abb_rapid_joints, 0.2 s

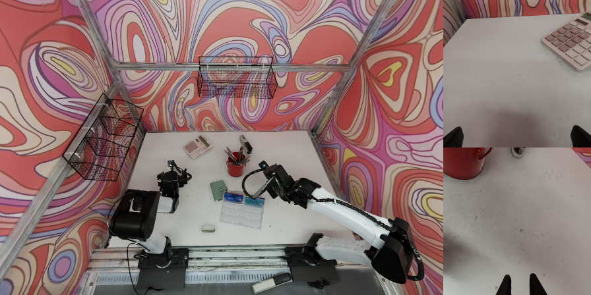R joints 42 68 51 -40 30 -3, 272 -169 169, 67 -5 -74, 42 -80 43, 17. L joints -6 91 20 45 -17 -1, 374 313 74, 88 21 -43, 17 -98 -11, 90. Camera -124 74 888, 63 -1 -77, -2 -100 1
T_ROB_R: MoveAbsJ [42.0,68.0,51.0,-40.0,29.8,-2.8], vmax, fine, tool0;
T_ROB_R: g_MoveTo 16.7;
T_ROB_L: MoveAbsJ [-6.1,90.6,19.9,45.1,-16.8,-0.7], vmax, fine, tool0;
T_ROB_L: g_MoveTo 90.2;

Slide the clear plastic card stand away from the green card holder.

T_ROB_R: MoveAbsJ [48.6,71.7,59.3,-57.3,27.9,-1.2], vmax, fine, tool0;
T_ROB_R: g_MoveTo 16.4;
